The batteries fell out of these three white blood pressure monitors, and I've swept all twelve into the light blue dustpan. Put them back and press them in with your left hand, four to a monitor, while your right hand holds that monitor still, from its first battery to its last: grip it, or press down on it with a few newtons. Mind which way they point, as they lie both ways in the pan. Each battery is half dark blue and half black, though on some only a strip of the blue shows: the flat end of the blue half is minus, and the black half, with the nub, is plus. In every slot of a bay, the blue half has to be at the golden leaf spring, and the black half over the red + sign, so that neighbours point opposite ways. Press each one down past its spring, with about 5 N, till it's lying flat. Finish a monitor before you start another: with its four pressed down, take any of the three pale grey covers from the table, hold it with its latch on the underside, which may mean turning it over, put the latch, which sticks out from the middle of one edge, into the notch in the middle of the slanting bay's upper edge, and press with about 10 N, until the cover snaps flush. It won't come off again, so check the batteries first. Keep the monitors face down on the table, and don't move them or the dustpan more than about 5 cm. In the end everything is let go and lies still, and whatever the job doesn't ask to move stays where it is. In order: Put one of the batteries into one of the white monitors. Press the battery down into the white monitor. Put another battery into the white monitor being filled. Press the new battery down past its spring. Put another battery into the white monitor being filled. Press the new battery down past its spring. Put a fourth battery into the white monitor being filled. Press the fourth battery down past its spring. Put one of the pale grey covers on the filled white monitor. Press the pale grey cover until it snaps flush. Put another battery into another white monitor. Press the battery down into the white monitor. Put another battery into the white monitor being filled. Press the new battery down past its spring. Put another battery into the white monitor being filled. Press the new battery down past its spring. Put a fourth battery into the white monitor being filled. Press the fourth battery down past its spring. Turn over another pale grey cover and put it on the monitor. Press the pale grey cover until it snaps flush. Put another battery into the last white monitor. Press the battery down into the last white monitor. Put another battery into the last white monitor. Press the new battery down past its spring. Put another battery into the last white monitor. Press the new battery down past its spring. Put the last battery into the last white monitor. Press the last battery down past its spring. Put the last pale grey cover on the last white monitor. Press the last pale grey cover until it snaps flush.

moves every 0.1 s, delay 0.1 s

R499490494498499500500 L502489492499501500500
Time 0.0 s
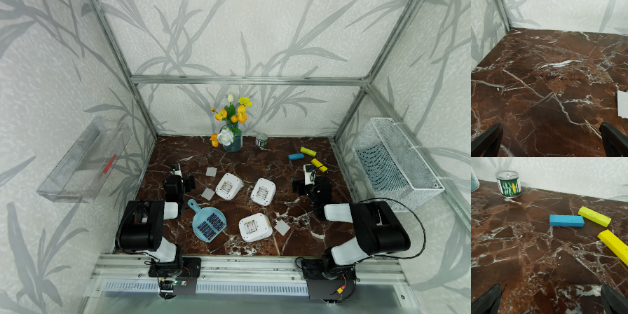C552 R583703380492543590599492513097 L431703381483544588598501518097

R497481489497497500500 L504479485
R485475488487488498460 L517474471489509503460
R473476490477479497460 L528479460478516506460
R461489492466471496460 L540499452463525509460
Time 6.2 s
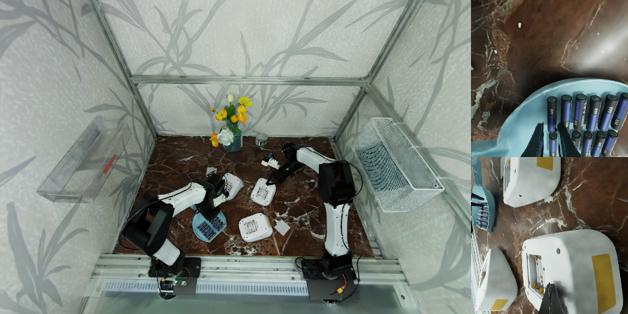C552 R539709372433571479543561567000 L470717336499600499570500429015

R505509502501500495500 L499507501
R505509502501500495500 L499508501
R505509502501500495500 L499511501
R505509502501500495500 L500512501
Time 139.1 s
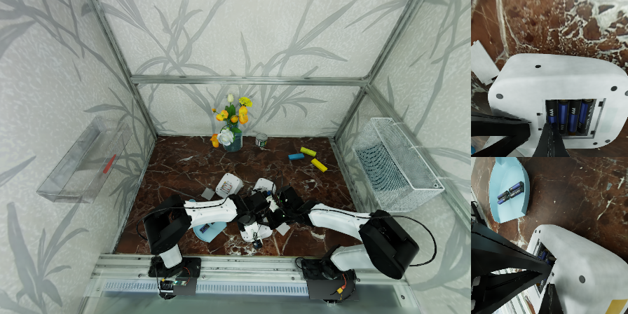C552 R525709325428570500559561553000 L520712324530595512409533474002

R510513498497503493500 L500513486496500503500
R510513497497503493500 L500513486495501502500
R510513497497503493500 L500513486495501502500
R510513498497503493500 L500513486495501502500
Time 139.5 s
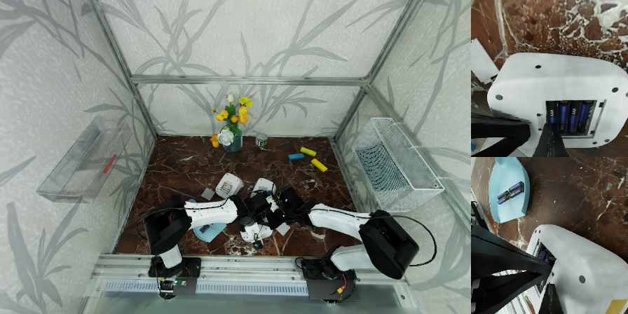C552 R525709325428570500559561553000 L520712324529595514409532474002

R510513497497503493500 L500513486495501502500
R510513497497503493500 L500512486495502502500
R510513497497503493500 L499512489495502502500
R510513498498503493500 L498512492494502502500
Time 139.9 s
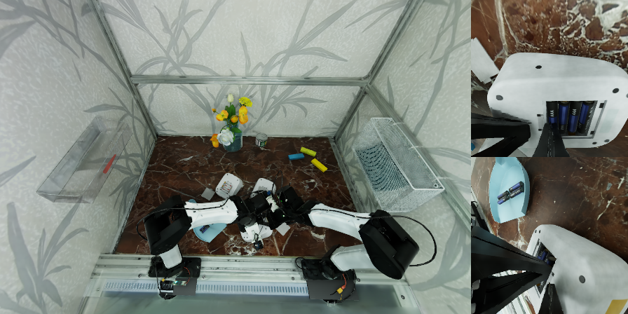C552 R525709325428570500559561553000 L520712324529595515409532473002

R510513497497503493500 L497512495494502502500
R510513497497503493500 L497512495494502502500
R510513497497503493500 L497512495494502502500
R510513497497503493500 L498512494494502502500
R510513497497503493500 L497512494495502502500
R510513497497503493500 L497512494495502502500
R510513497497503493500 L497511493495502502500
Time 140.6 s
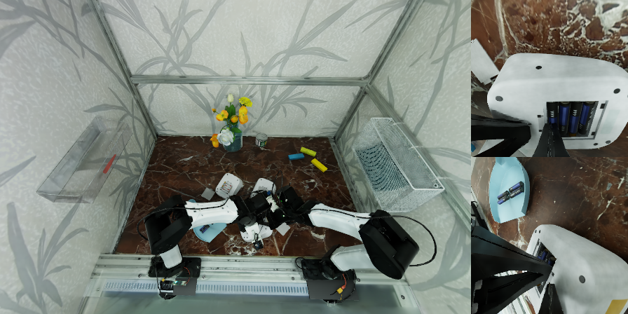C552 R525709325428570500559561553000 L520712324529595514409532474002

R510513497497503493500 L496510493495502502500
R510513498497503493500 L496510493496502502500
R510513497497503493500 L496510494496502502500
R510513497497503493500 L496510494496501502500
R510513497497503493500 L496510494496501502500
R510513498497503493500 L496510493496501502500
R510513498497503493500 L496510493496502502500
R510513497497503493500 L496510493496502502500
R510513497497503493500 L496510494496502502500
R510513497497503493500 L494498493496501502505
R510513497497503493500 L493486492496501502505
R510502498497503493500 L489466493493500501540
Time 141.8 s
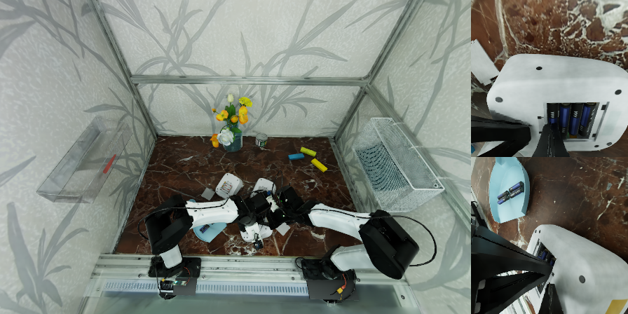C552 R525709325428570500559561553000 L520712324529595513409532474002

R510491497497503493500 L487445495492498500540
R514473498499502491534 L487427506484488493540
R515456498501501490534 L483421511475479489528
R531465502509498480523 L478426511465473488518
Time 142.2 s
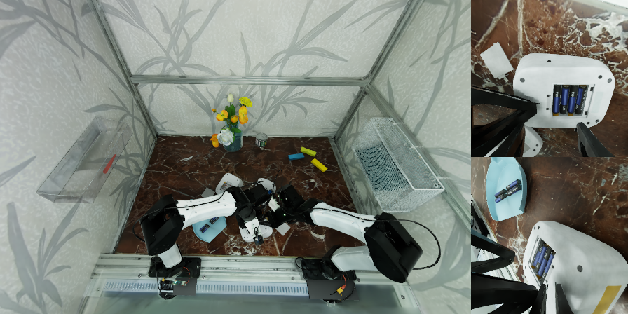C552 R528706325433574501564557551022 L518700324530595502411529466059

R545482500514493471500 L483431510460470486505
R552493503520490466500 L481435501455472485500
R553497507523488465500 L482439497452472485500
R536505509521489474500 L483440496451473484500
